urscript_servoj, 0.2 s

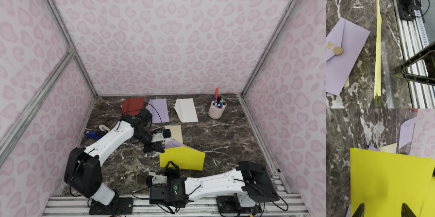R joints 89 101 67 -49 57 -9, 143 20 129, 83 6 -55, 55 6 83, 41. L joints -28 90 72 -64 45 59, 207 60 173, -25 -67 -70, -96 10 25, 1. Camera -114 55 890, 63 0 -77, -1 -100 0
servoj([1.5605, 1.7570, 1.1671, -0.8622, 0.9910, -0.1648]) # right
rq_move(141) # right
servoj([-0.4960, 1.5653, 1.2502, -1.1153, 0.7780, 1.0373]) # left
rq_move(252) # left

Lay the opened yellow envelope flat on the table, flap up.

servoj([1.5605, 1.7558, 1.1671, -0.8622, 0.9910, -0.1648]) # right
rq_move(139) # right
servoj([-0.4968, 1.5606, 1.2559, -1.1100, 0.7949, 1.0335]) # left
rq_move(255) # left
